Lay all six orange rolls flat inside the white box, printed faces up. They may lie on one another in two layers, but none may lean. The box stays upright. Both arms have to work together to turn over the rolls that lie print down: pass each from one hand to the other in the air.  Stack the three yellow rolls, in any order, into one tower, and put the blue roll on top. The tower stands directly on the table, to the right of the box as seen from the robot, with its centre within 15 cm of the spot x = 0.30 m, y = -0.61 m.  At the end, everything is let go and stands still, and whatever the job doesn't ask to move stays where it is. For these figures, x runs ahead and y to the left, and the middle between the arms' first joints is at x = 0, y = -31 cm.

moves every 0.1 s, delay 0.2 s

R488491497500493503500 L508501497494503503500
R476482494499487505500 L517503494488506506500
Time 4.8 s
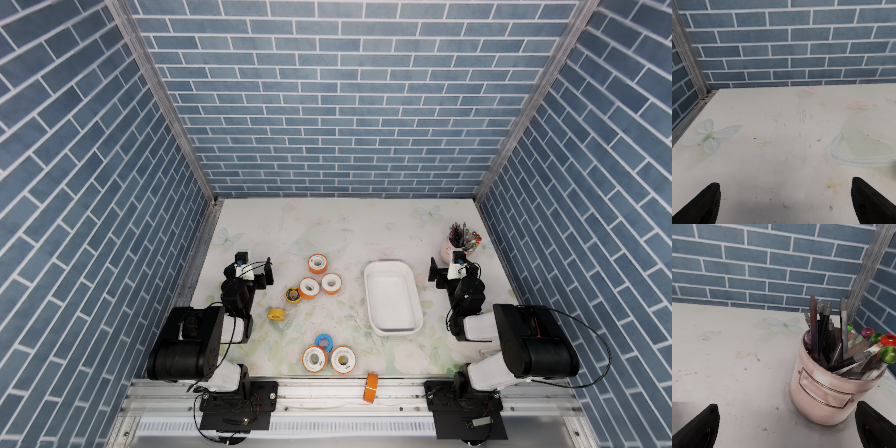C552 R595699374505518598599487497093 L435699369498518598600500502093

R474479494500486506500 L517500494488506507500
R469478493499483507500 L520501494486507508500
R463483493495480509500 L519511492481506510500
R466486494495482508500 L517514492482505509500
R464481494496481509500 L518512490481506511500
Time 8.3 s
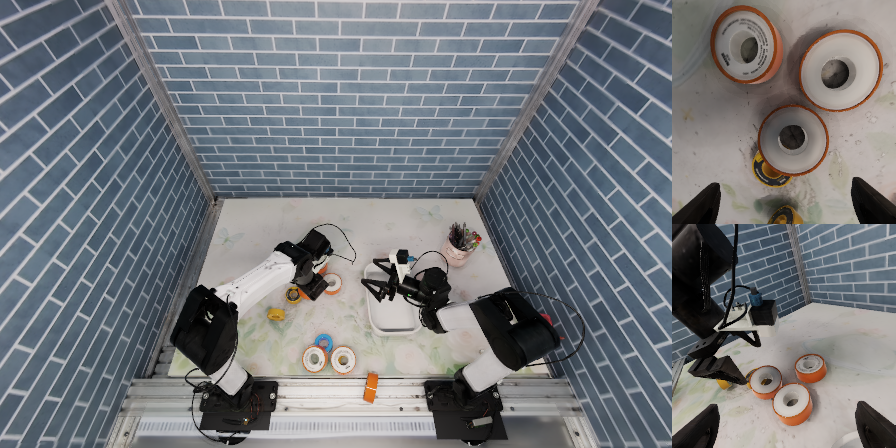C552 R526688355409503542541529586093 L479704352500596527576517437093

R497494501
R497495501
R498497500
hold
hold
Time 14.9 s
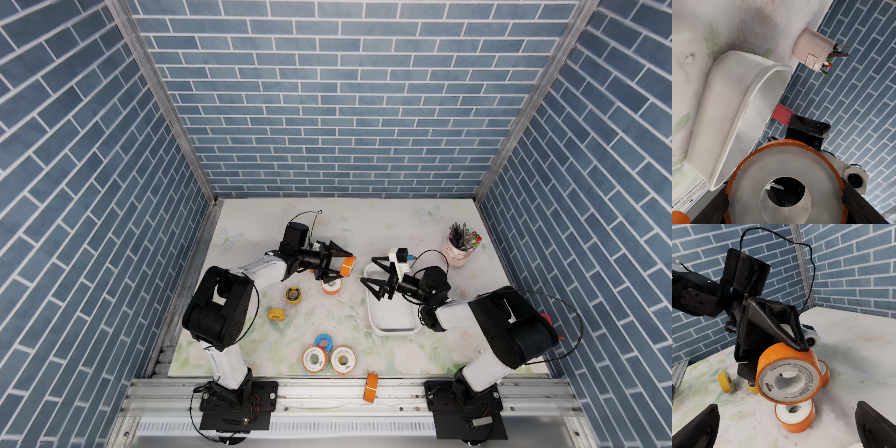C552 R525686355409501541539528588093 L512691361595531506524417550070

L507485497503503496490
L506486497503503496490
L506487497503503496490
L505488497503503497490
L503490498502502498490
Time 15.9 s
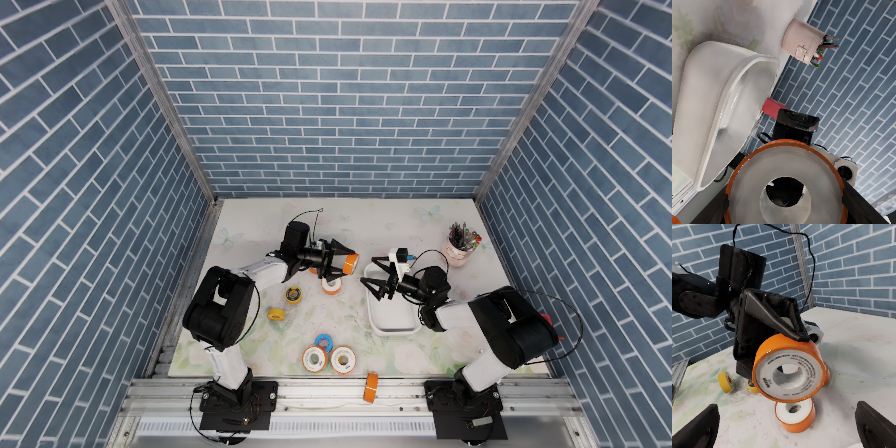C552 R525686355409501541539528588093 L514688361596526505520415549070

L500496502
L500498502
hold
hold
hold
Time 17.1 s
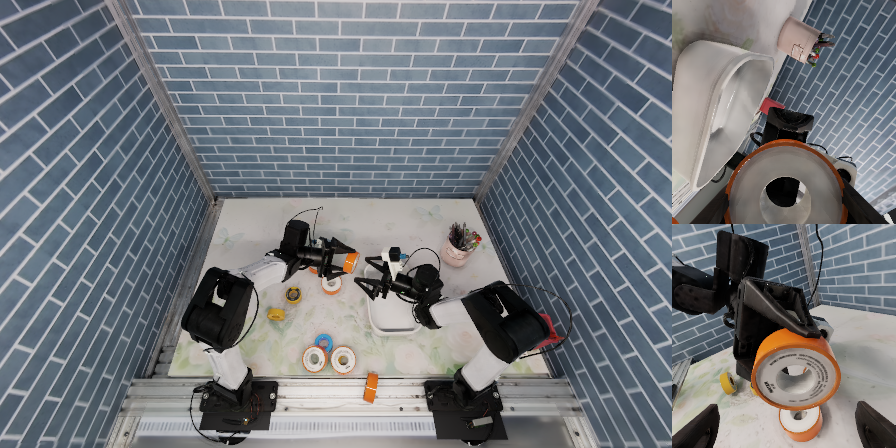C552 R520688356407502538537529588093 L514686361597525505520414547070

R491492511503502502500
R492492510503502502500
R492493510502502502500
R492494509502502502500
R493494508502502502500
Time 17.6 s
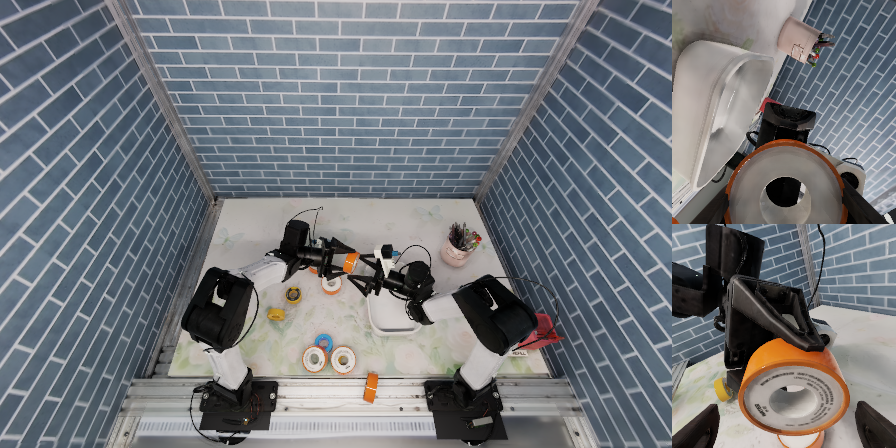C552 R516688358408502538537529588093 L514687361597525505520414547070

R495494507
R498494506
R499494506
R499494505
R499494505
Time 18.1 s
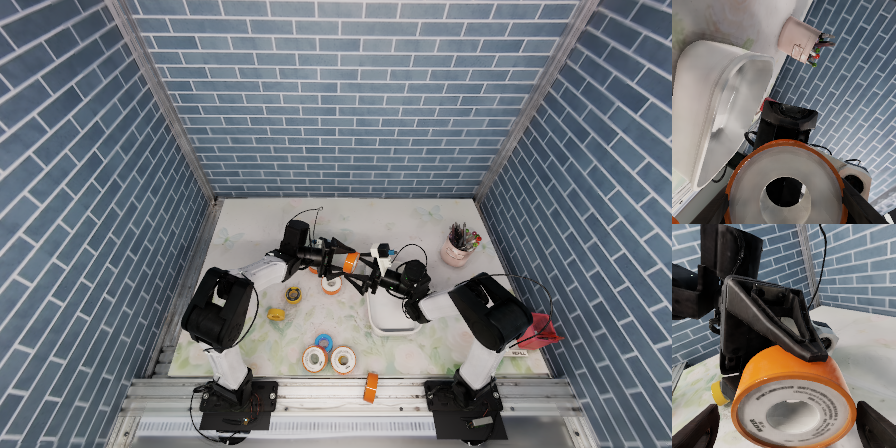C552 R513688359408502538537528588093 L514687361597526505520414547070

R500493505
R500493504
R500495503
R500497501
hold
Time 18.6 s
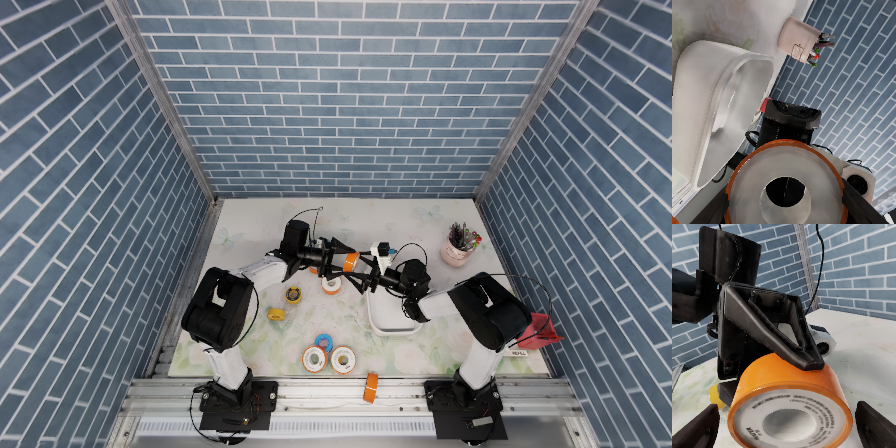C552 R513687360408500539538528588093 L514687361597526505520414547070

R500500500500500500460
R500500500499500500460
R500501500499500500460
R500501499499500500460
R500501499499500500460
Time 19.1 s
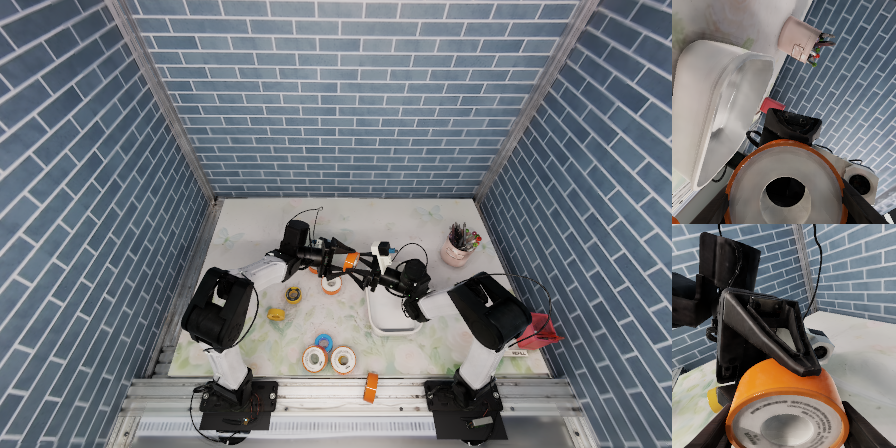C552 R513686361408499540538528588070 L514687361597525505520414547070

R500501499499500500460
hold
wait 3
L500500500500500500520
L500500500500499500520
L500500500500500500519
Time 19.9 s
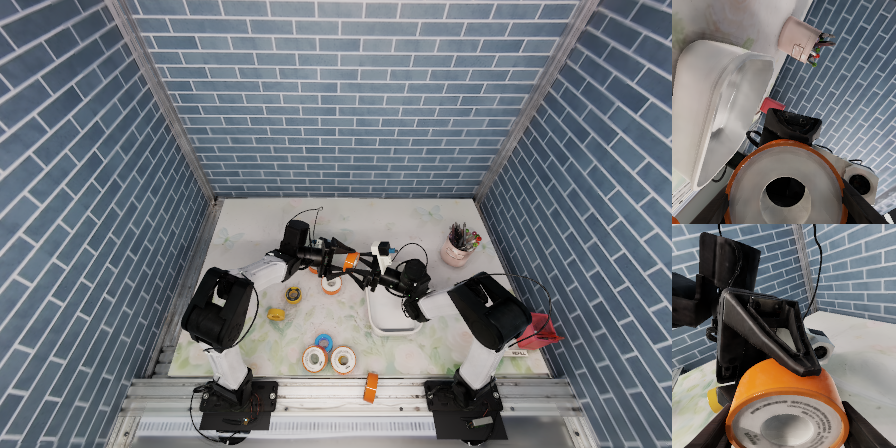C552 R513687361408499540538528588070 L514687361597526505520414547071

hold
hold
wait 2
R505501499501500497490 L486498497
R508503497500499496490 L471495495
R508501496500499496490 L469494492
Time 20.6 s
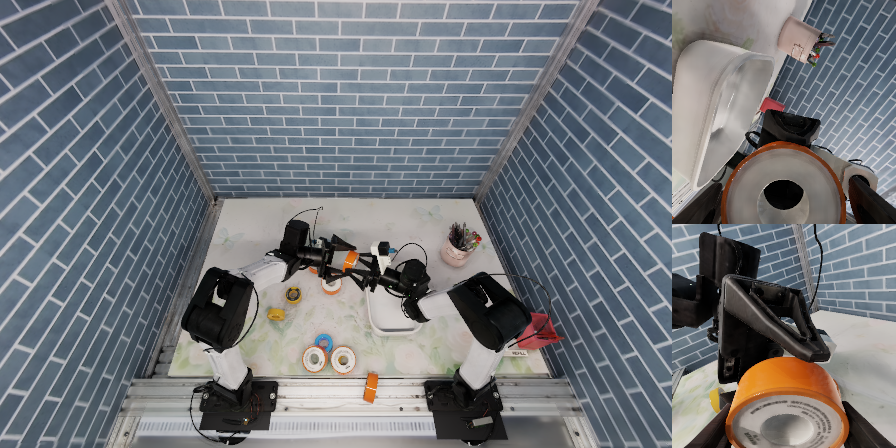C552 R513687360408500540538529588070 L514687361597526505520414547090

R510499494500497490490 L474496482506505503500
R512499493499496483490 L485502469511510506500
R514502491497494477490 L492508461515514509500
R513506491495493474490 L495510459517516510500
R513514491492493472490 L497511459519517511500
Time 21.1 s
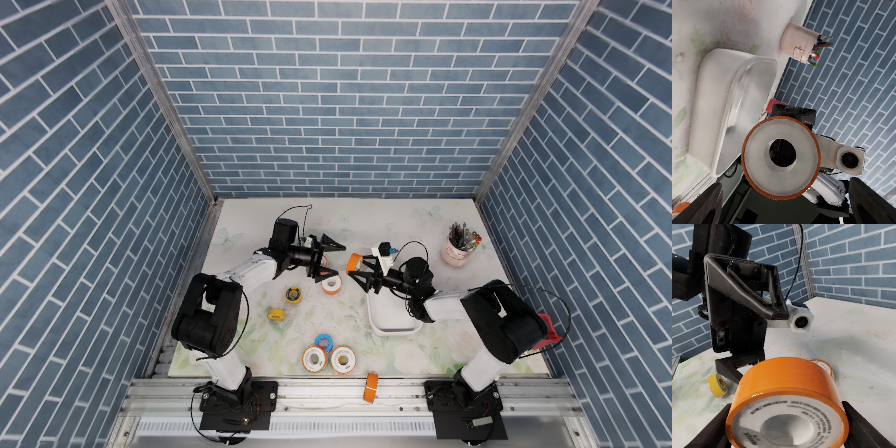C552 R516688359409511540541527587070 L506685359596529506524412540090

R514521488490493471490 L498512461520517512500
R516524485489493470490 L497511464522516512500
R518521485489493470490 L496509466523515512500
R520517486490493470490 L495509466523515512500
R520514485491493471490 L495511466522515513500
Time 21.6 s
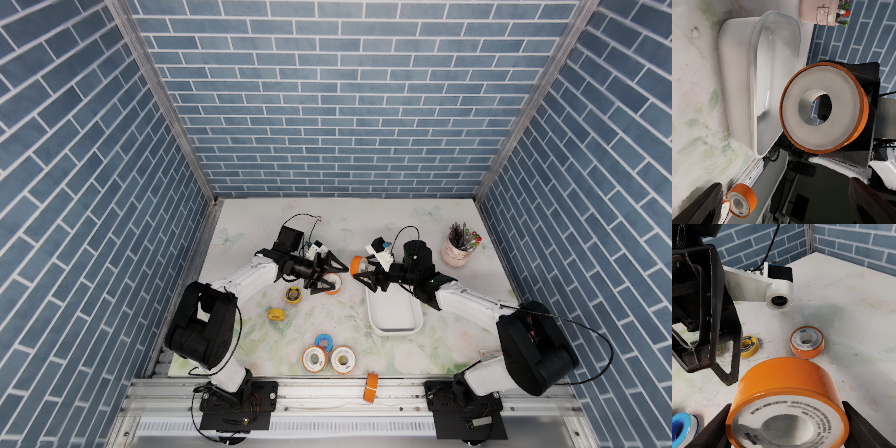C552 R520690357415542532543519588070 L506689346591541495541410513090

R521514484491493471490 L494515465521515514500
R521517482490493471490 L493518464520514514500
R521519482490493470490 L491520464520514515500
R520519481489493470490 L491519465520514514500
R520517482489493470490 L491518467521514514500
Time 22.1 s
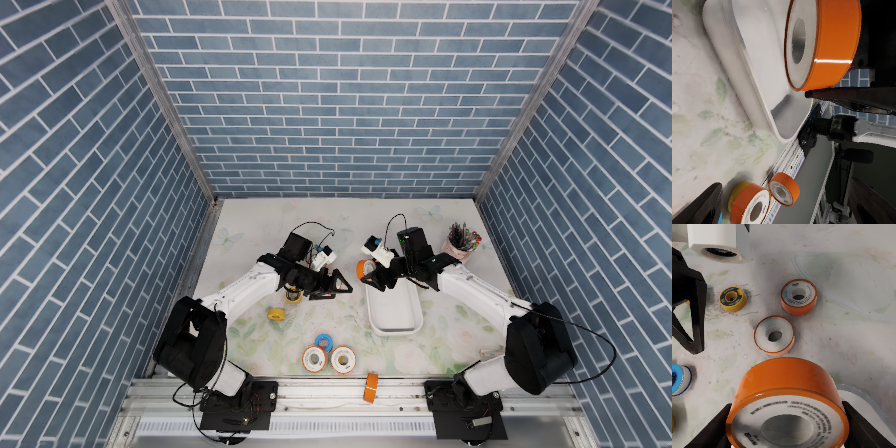C552 R526692355433570524544511589070 L507691335583555491552417478090

R521514483490494471490 L491518468521513514500
R522513483490494471490 L491518469521513515500
R523513482490494471490 L490518470521513515500
R523512483489494470490 L490518472521512515500
R524511483489494470490 L488519473521512515500
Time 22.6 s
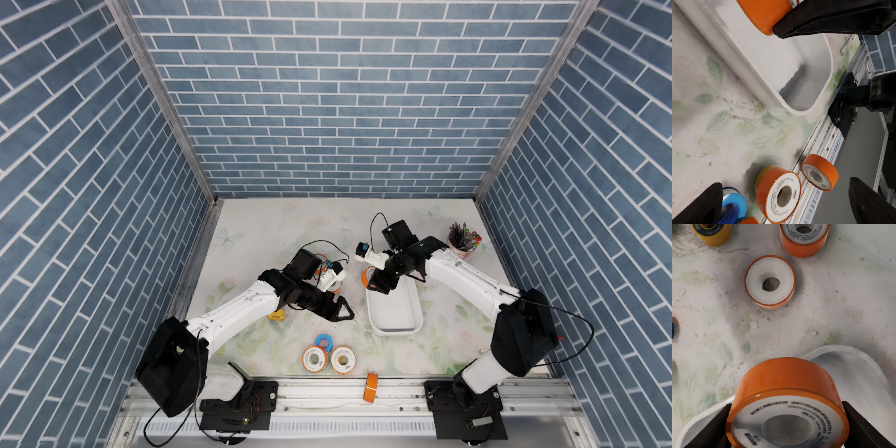C552 R531697352456589514541505591070 L508694324574567492555433450090

R524509483489495470490 L488519474521511515500
R525508482489495470490 L488519475521511515500
R521505484491496478490 L488519476522511515500
R517502487493497486490 L488518478521510514500
R514500489495499492490 L487515488516506512500
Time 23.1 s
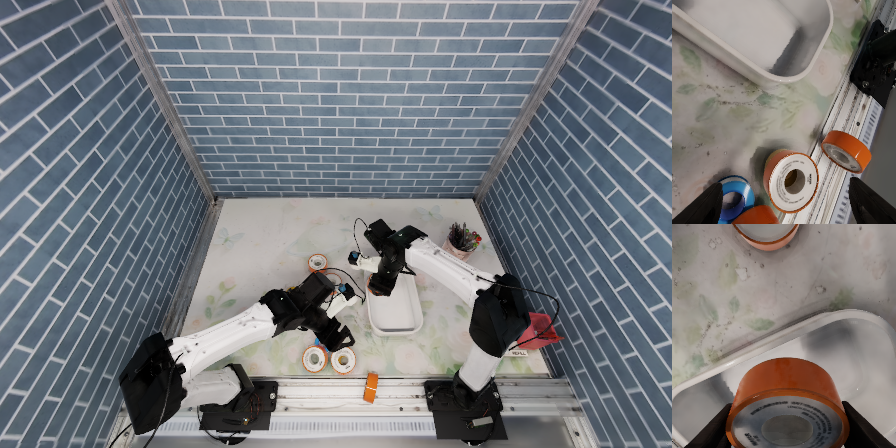C552 R536701349491600504536499593070 L509698310562578499549460423090

R509498491496499495490 L487514492515504511500
R506498493496499497490 L488513493513504510500
R504498493496499498490 L488513491513504509500
R503498494497499498490 L488511491511504508500
R501499497 L488509497508501507500
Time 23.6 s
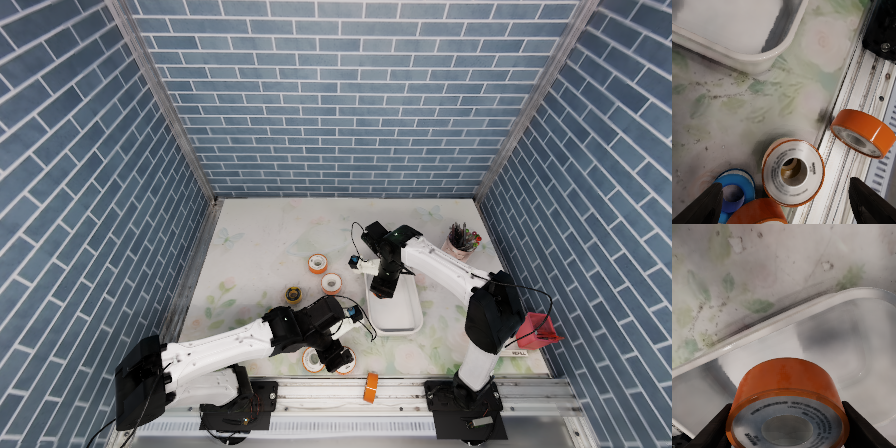C552 R539701348499600501535499594070 L509701303554584507542481411090

R501500498 L489508498508501506500
L489509497508501506500
L489510494508503507500
L489510494508503507500
L489508497507501506500
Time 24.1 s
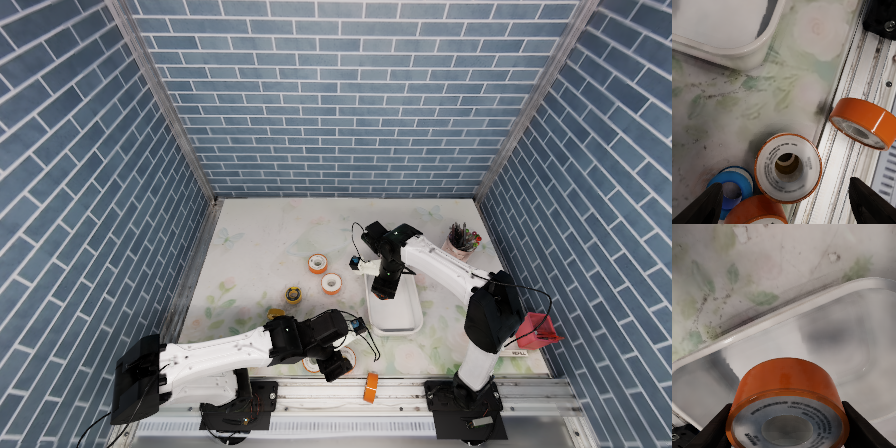C552 R540701346501600499534500594070 L508702300551585512538491408090

L488508500505500505500
L488508502503499505500
L488508502502498504500
L489507501502499504500
L489507501501499504500
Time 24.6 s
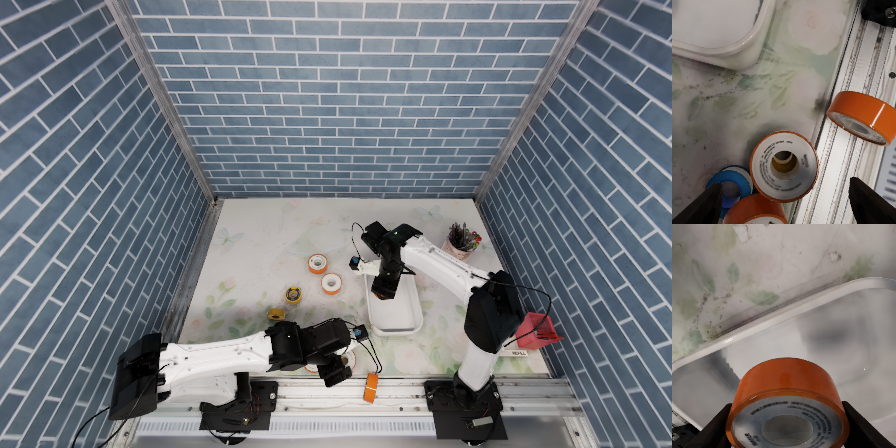C552 R540701346501600499534501594070 L509703298549586515535497406090

L491506501501499503500
L494504501
L497502500
hold
hold
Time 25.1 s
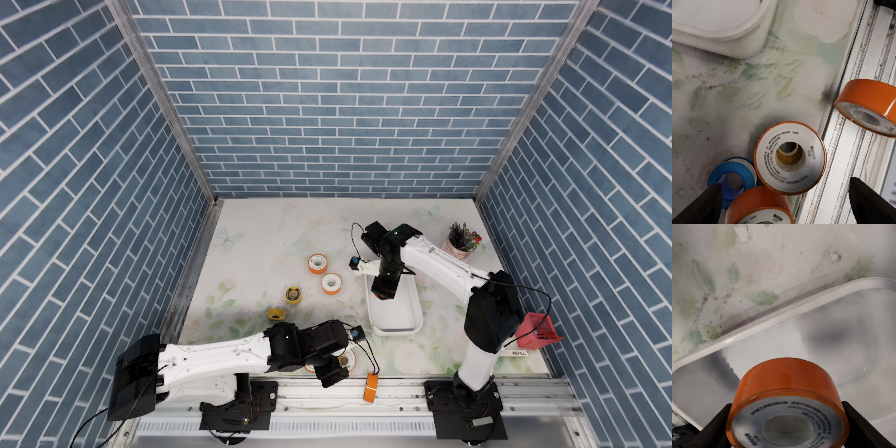C552 R540701346501600499534501594070 L506704298546587517536499407090

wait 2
R501515498 L505514499
R504529495 L508528499
R507542490 L512541499
R505531493 L513531501
R500525500 L516517503501499496500
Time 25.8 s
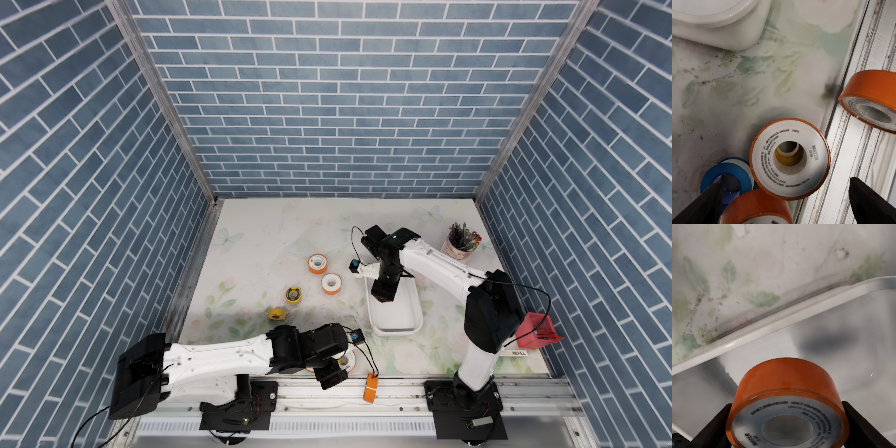C552 R541707345502600498534501594070 L505710298544588516535500406090

R496523505504500503490 L518507505501498494500
R497527504 L514504504501498495500
R498528503 L508505503500498497500
R498522503 L506502502
R498515502 L505501501
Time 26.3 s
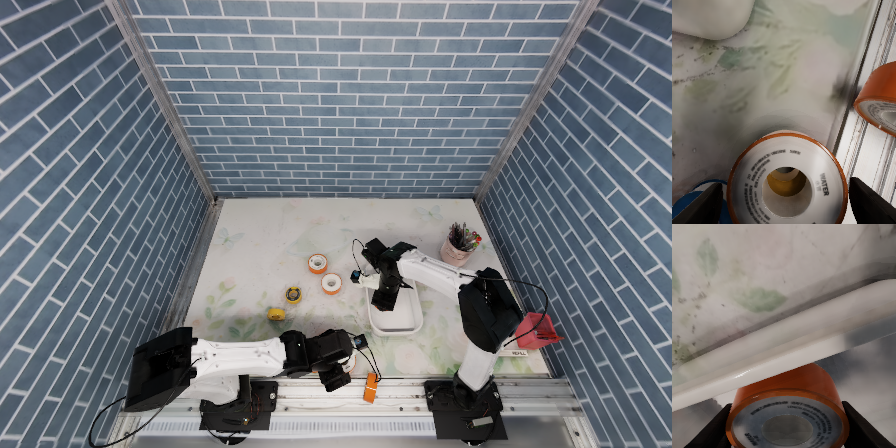C552 R542717344501600499534501594070 L508717298544588517534500406090

R499508501 L504502501
R501505499 L503502501
R502505497 L503502501
R503505496 L501502500
R504505495
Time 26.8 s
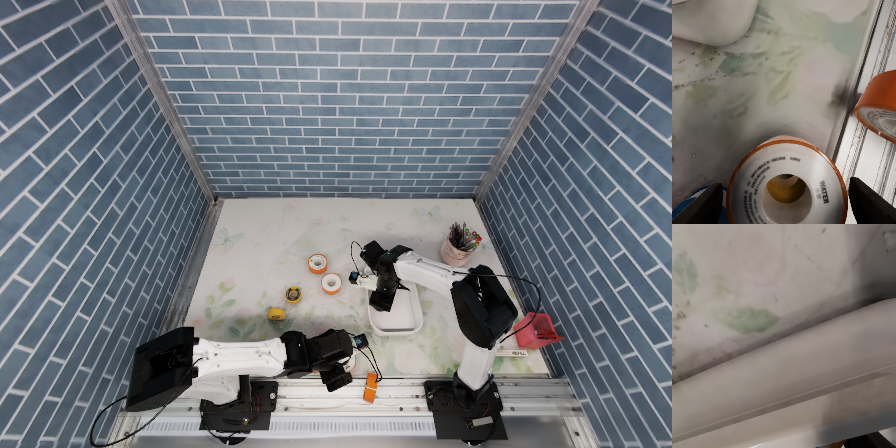C552 R541721346500600500534500594070 L509717298546587517535500406090

R504505495
R504504496
R502502498
L500500500500500500460
L500501500500500500460
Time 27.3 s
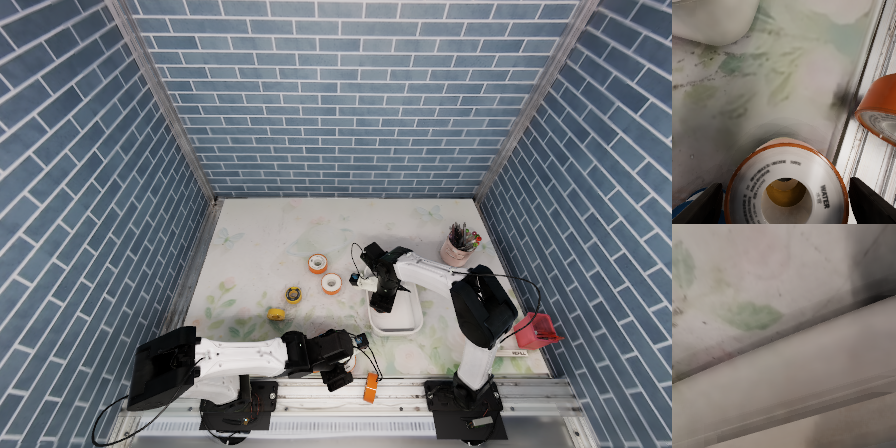C552 R541723345501600500534500594070 L509718298546587517536499407090

L500501500500500500460
L500500500500500500460
L500500500500500500460
L500500500500500501460
R500500500500500500514
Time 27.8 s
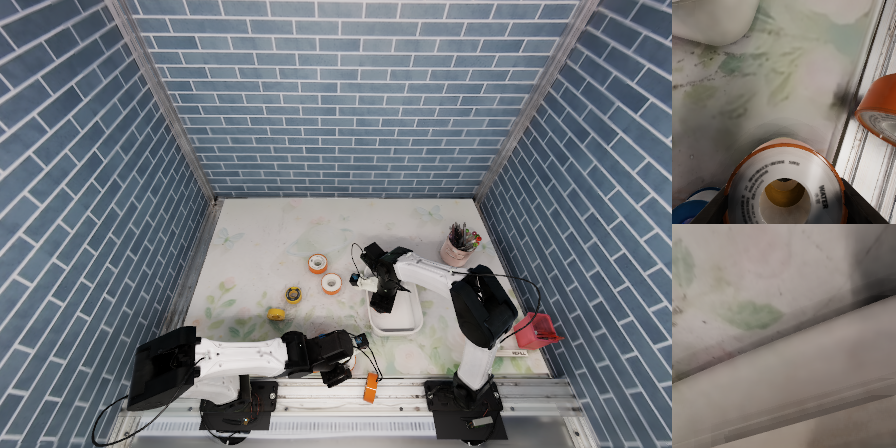C552 R541723345501600499534500594070 L509718298546587517536499407070

R500500500500500500511
R500500500500500500509
hold
hold
hold
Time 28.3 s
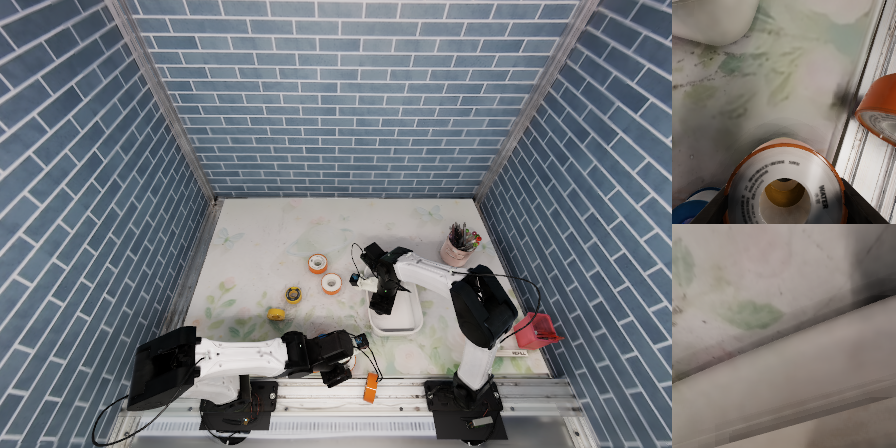C552 R541723345501600499534500594080 L509718298546587517536500407070

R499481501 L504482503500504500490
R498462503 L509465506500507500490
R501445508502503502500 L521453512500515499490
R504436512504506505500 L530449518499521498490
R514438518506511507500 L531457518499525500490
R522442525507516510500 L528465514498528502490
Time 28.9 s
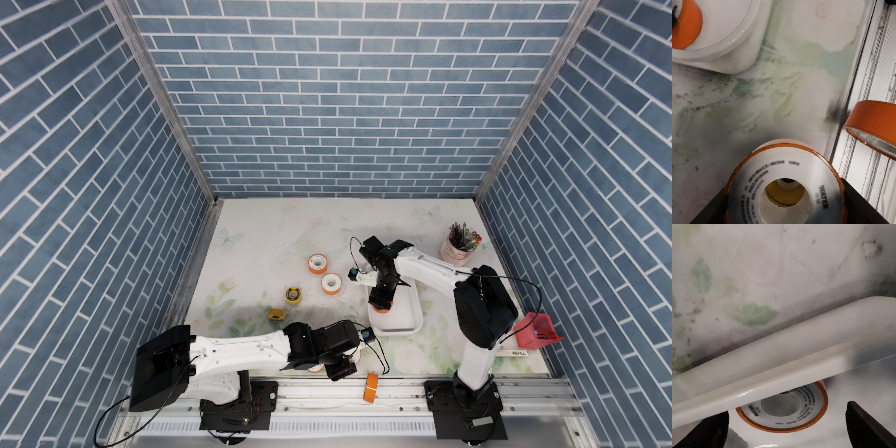C552 R540715347500600500534500594080 L514708302547587516531501405070

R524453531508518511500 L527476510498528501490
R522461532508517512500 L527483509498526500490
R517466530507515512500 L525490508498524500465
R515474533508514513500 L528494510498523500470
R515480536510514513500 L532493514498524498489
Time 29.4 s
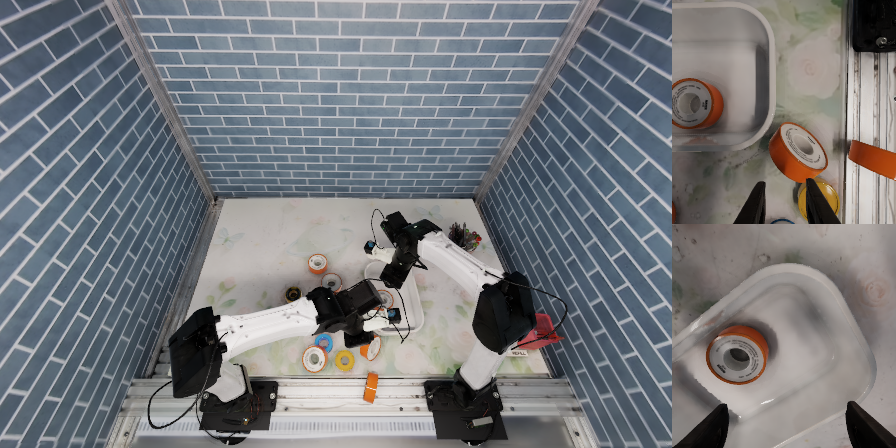C552 R549700358493599509551496586080 L528697312548588504506501400021

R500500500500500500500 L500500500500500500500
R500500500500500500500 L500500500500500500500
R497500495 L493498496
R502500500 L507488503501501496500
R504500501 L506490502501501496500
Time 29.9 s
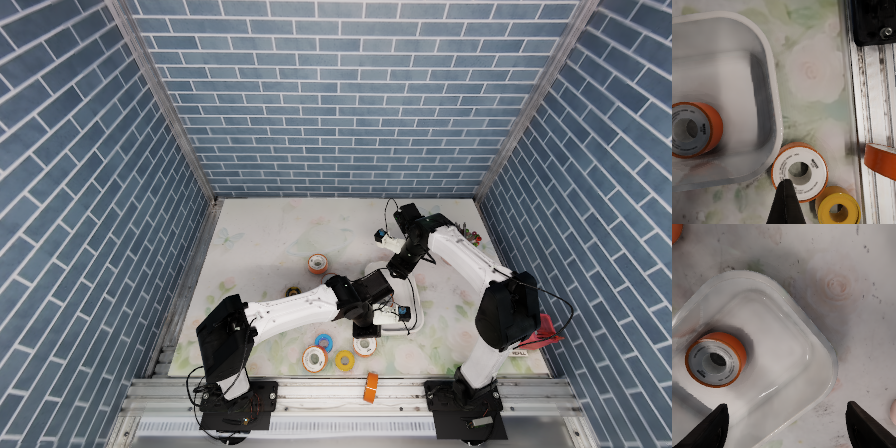C552 R553698364489599513559496581080 L532700315543590497495499400000

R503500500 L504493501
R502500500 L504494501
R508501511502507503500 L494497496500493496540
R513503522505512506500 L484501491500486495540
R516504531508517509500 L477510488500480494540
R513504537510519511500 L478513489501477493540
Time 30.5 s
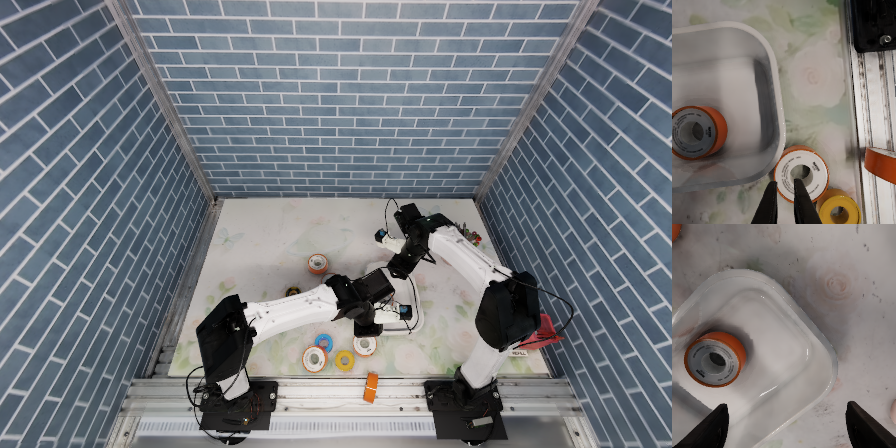C552 R555698365489598513561496579080 L532700315545589499498500400027

R510502540511519512500 L489512496502477491540
R508501542512519512500 L495513501502478491527
R508501542512519512500 L501504505502484492511
R507500538511518511500 L504496506502490493500
R504498533510515510500 L506490506502494493500
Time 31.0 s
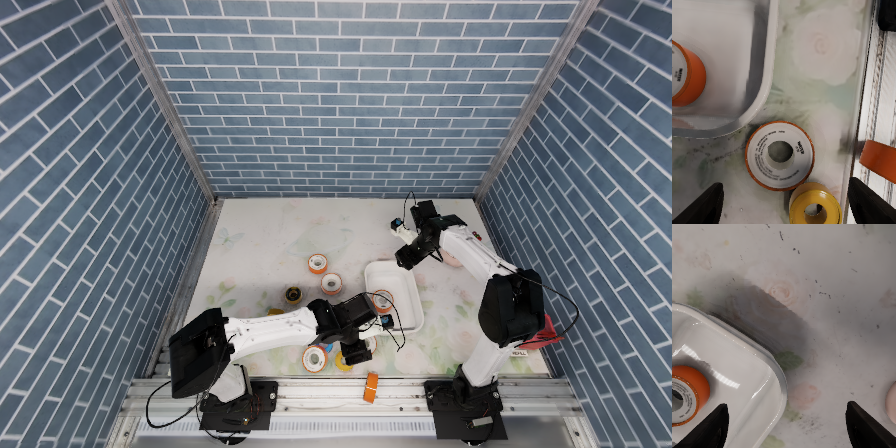C552 R562701375485596524577496564080 L523708309545589508518499402089

R502497529510512509500 L504491504502497495500
R501496525509510508500 L502492502502498496500
R502497523508509508500 L500493501502499496500
R501496521507508507500 L500494500501499497500
R501497519506507506500 L499497500
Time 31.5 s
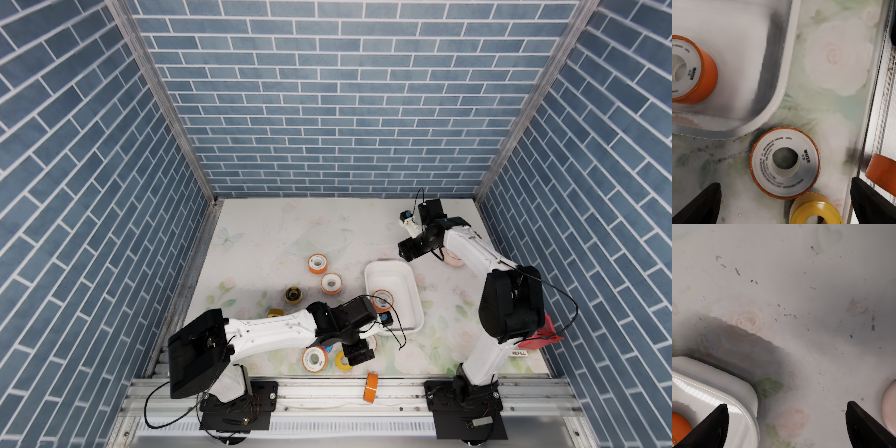C552 R566703384483592535588498548080 L524708311548587513526500404092

R500497518506506506500 L500500500
R499496514505505505500 L499502499
R500496514505505505500
R500496515505505504500
R499496513505504504500
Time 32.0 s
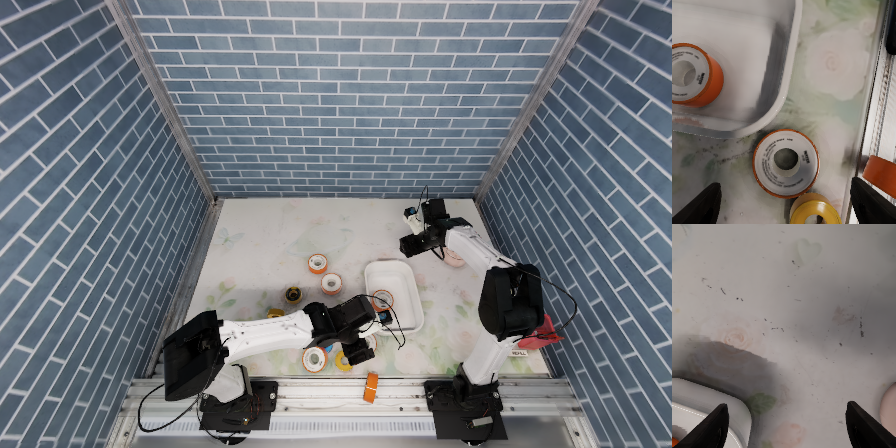C552 R568703388482590540591500541080 L524706311550586514527500404092

R499496511505503503500
R498495510504502503500
R498495509504501503500
R498494509504501503500
R498494509504501503500
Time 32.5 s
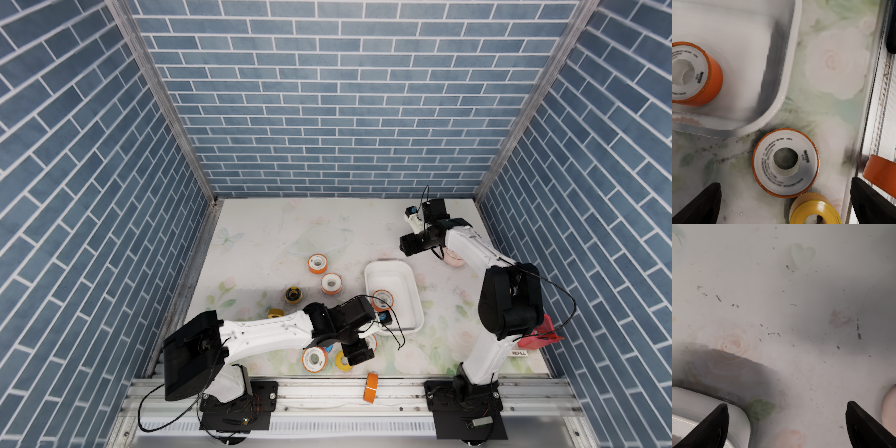C552 R568704390482589541592501539080 L524707311550586514527500404092

R498495507503501502500
R498496505
R499497503
R499498502
R499498502
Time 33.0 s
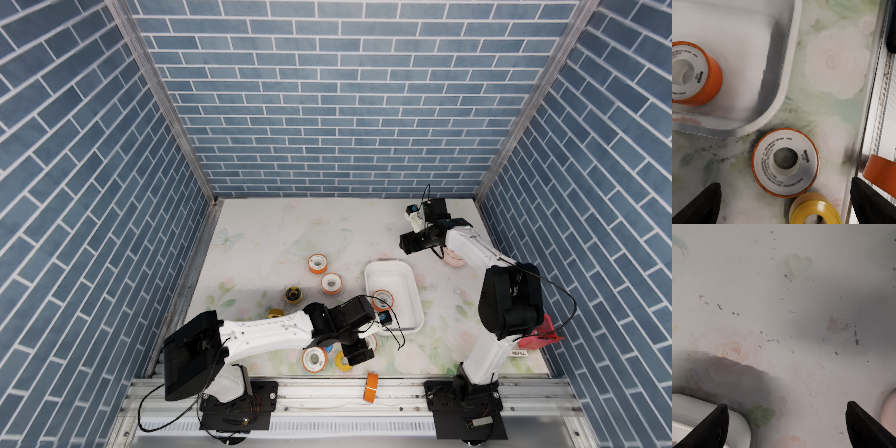C552 R568703391481588544593502538080 L524707311550586514527500404092

R500498501
R500498501
R500498501
R500497501
R500498501
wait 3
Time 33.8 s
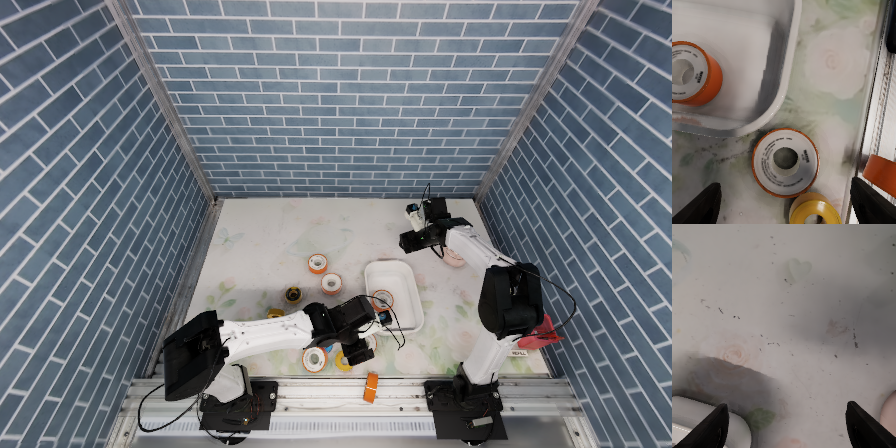C552 R568702392480587544593502538080 L524707311550586514527500404092

hold
L503515501
L507529502
L510542504
L510534504
L511521505
L513509505502500496500
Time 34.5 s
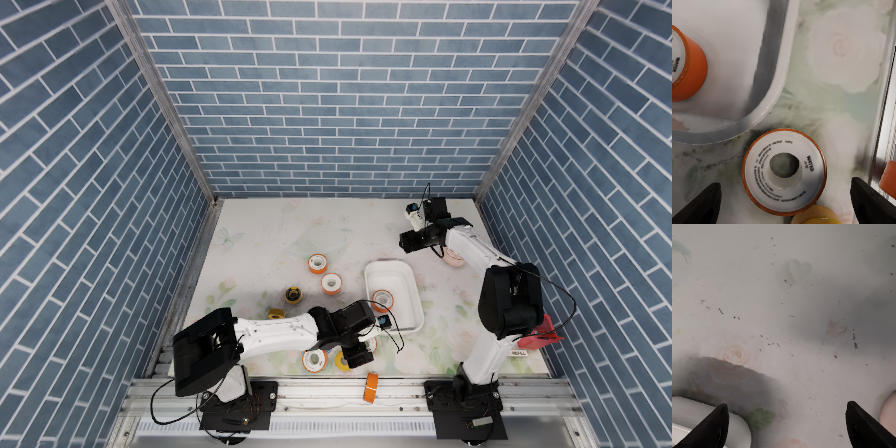C552 R568702392480587544593502538080 L524716310547587512527499404092

L512505505502500496500
L507506503
L503505502
L502504502
L502504502
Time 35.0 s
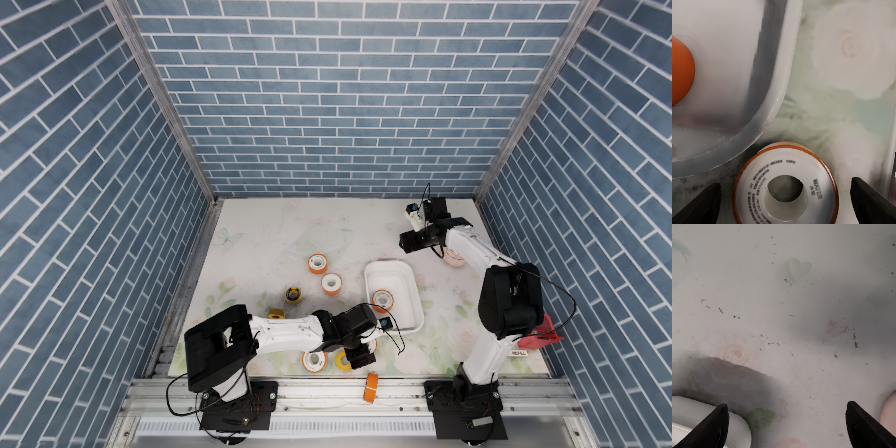C552 R568702392480587544593502538080 L527719311550586513527500404092

L501505501
L501504501
L501502501
hold
hold
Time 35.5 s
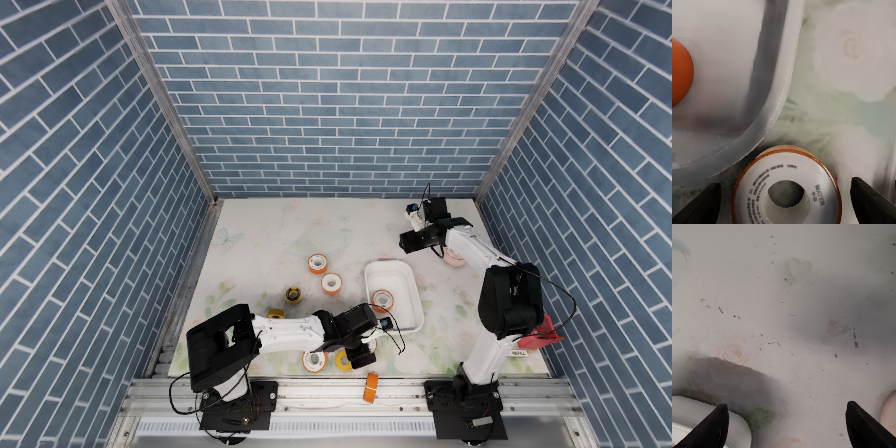C552 R568702392480588544593502538080 L527720312550586514527500404092

L500500500500500500460
L500500500500500500460
L500500500500500500460
L500500500500500500460
L500500500500500500460
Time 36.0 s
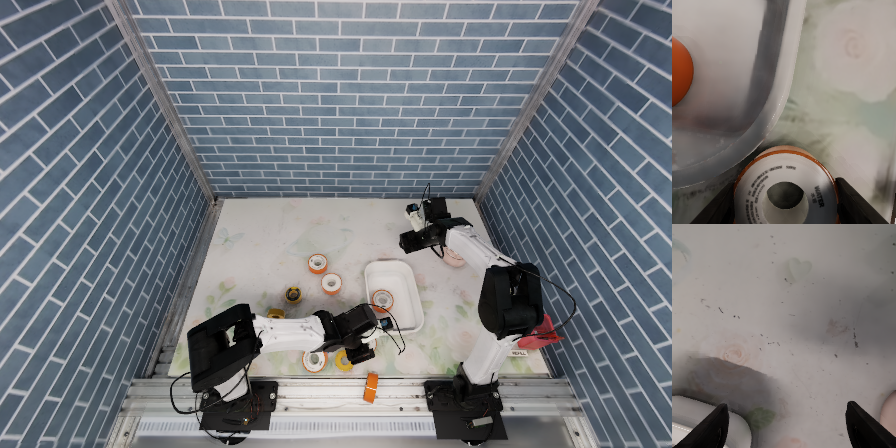C552 R568702392480588544593502538080 L527720312550586514527500404070

L500500500500500500460
L500481500
L499462500
L492445497
L487432495
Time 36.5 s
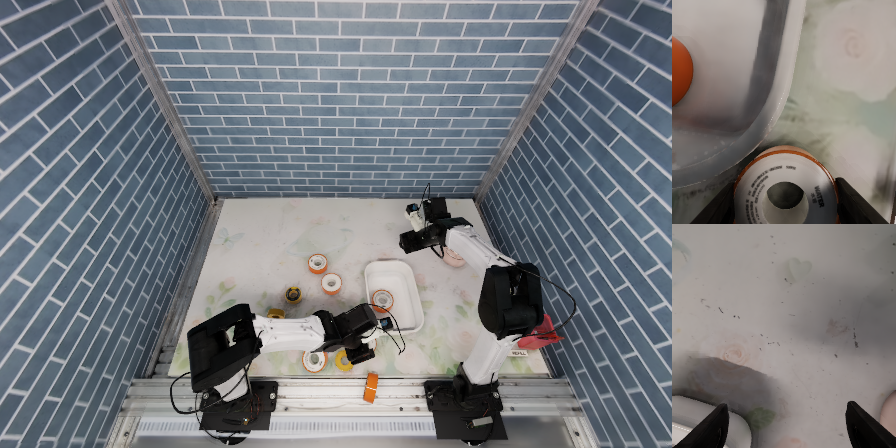C552 R568702392480588544593502538080 L527720312549586513527500404070

L478432492
L471440489
L478452493499508503490
L489460498499515504490
L506473506499520503490
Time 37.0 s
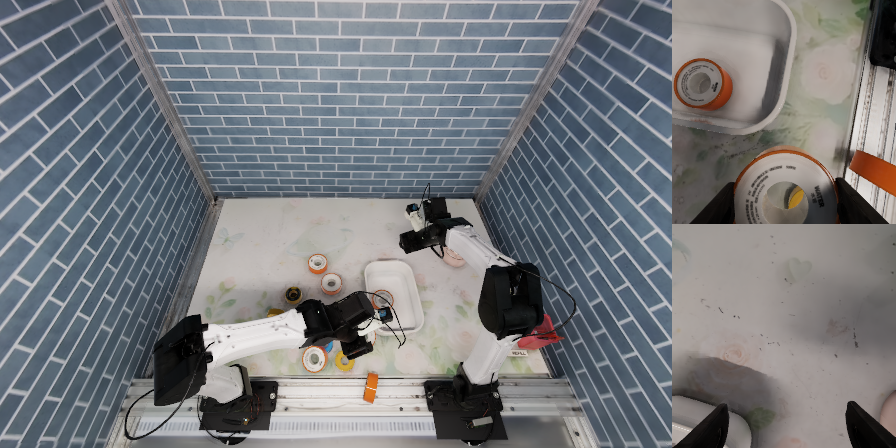C552 R568702392480588544593502538080 L523697310552584515526501404070

L517485509498523502490
L524497509497524503490
L526498509498525502490
L529494509498525499490
L529491510499525497490
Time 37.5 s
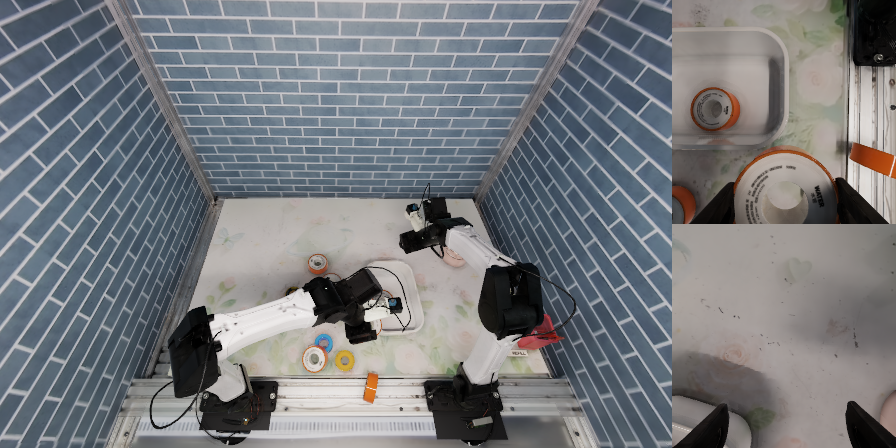C552 R568702392480588544593502538080 L528690315550587504507501400070

L529494510498525498490
L528499509498525498490
L527504508497524499490
L524506506497524499490
L523506506497522499490
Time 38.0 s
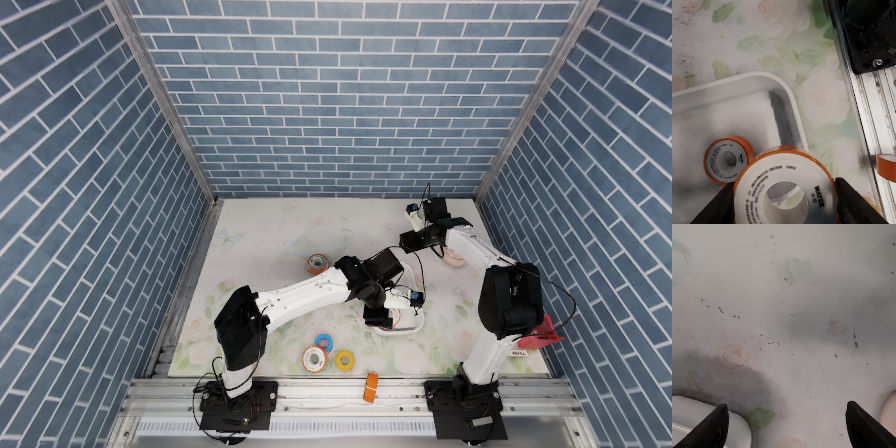C552 R568702392480588544593502538080 L541691322550587493484501401070

L519504505497519499490
L515502503496515499490
L511501501496512499490
L507500500496510499490
L505499499496508499490
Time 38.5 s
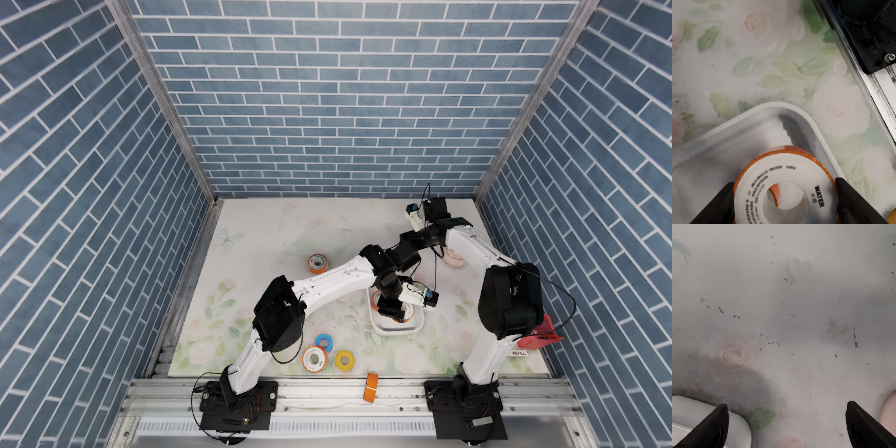C552 R568702392480588544593502538080 L552696328546587483462502408070

L503498499495507499490
L503498499495506499490
L503498500495506499490
L501498498495505499490
L500498498495504500490
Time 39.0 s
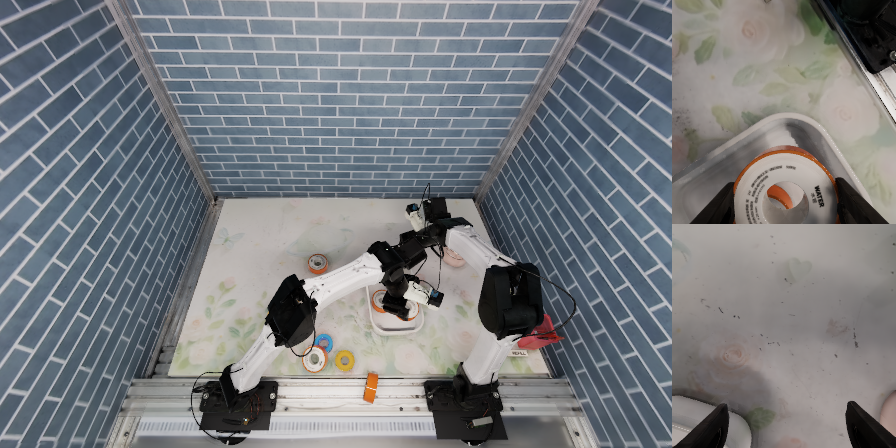C552 R568702392480588544593502538080 L557698330545587479454502411070

L500498498495503500490
L500496498496502499490
L498496497495502499490
L496496496495502499490
L496496496495502499490
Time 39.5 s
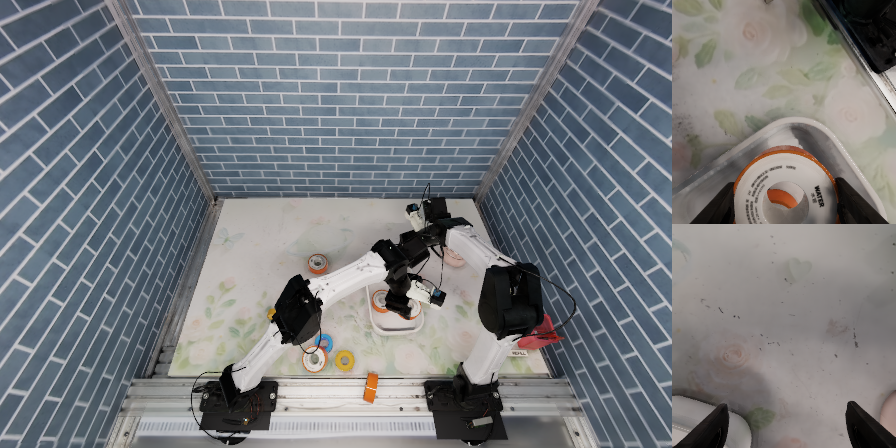C552 R568702392480588544593502538080 L559699331544587478452502412070

L497496496496502499490
L497496496496502499490
L497496497496501499490
L498496498
L500497499
L501498499
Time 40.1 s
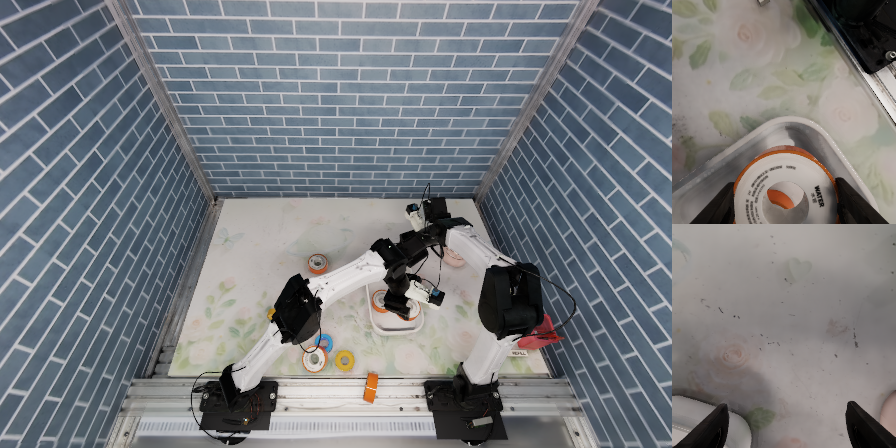C552 R568702392480588544593502538080 L558698330544586474451499413070

hold
hold
hold
L502516500
L503530501
L504544502
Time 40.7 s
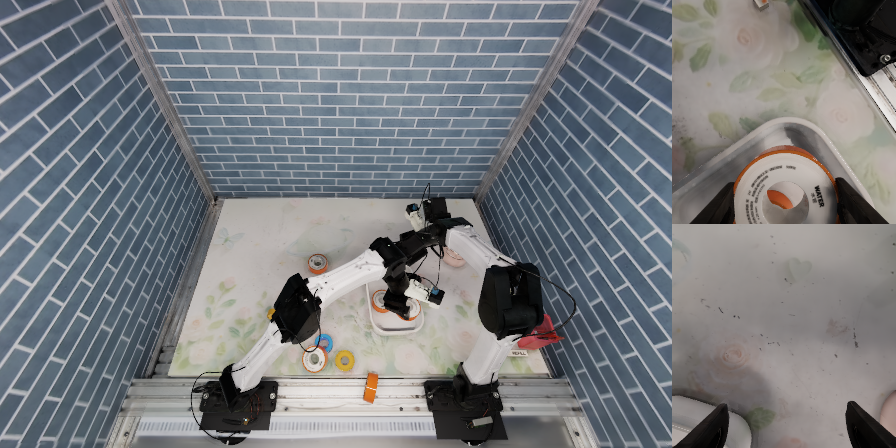C552 R568702392480588544593502538080 L558698330545585473451498413070

L504535502
L507533504
L507536504502500498490
L506532503
L505525502
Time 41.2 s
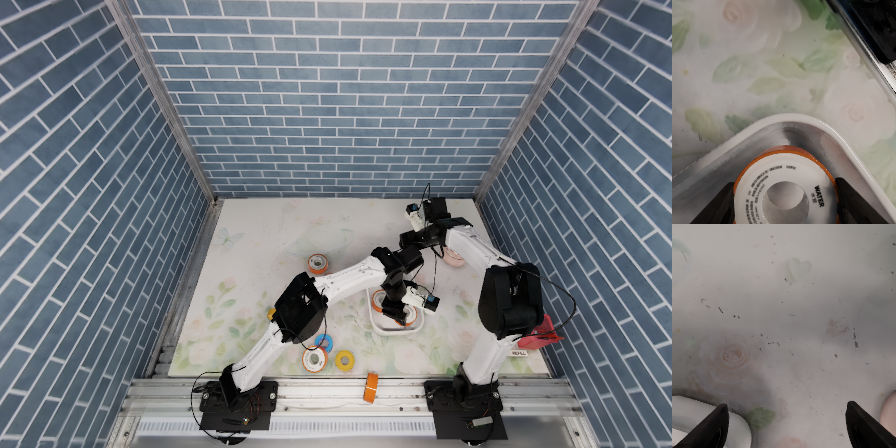C552 R568702392480588544593502538080 L558710330544586472451497413070

L505514501
L503506501
L501505500
L500506499
L500506498
